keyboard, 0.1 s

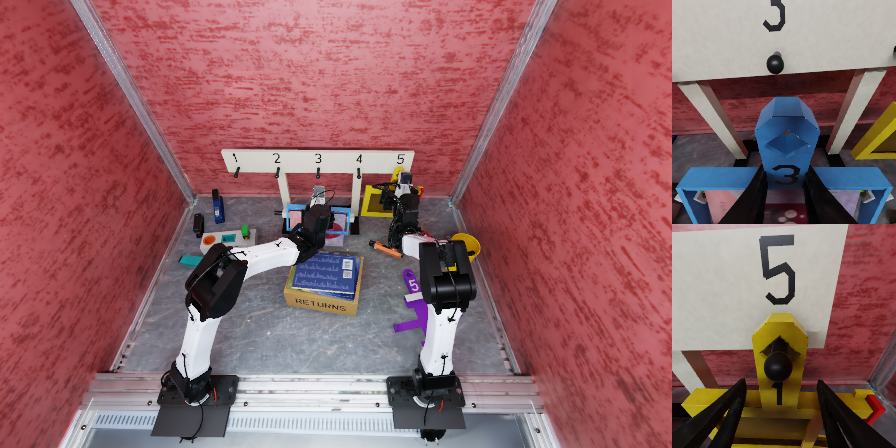R 211 662 710, 1 2 100, 100 3 -1, 69. L -55 690 647, 1 23 97, 100 7 -3, 34. Camera 881, 0 77 63, 100 0 0

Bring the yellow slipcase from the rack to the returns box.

L> x34
